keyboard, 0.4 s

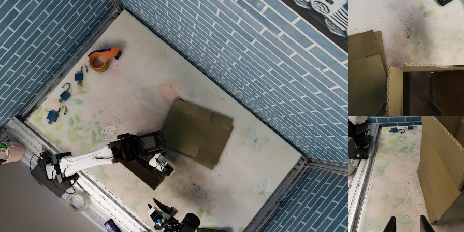R -82 1184 -265, -66 42 62, 69 1 73, 24. L -47 1126 -90, 46 80 -38, -62 -1 -78, 43. Camera 1355, 0 100 8, 100 0 0

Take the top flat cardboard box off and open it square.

R> d2 w1 l1 x1 L> a8 r61 w27 k5 q1 l11
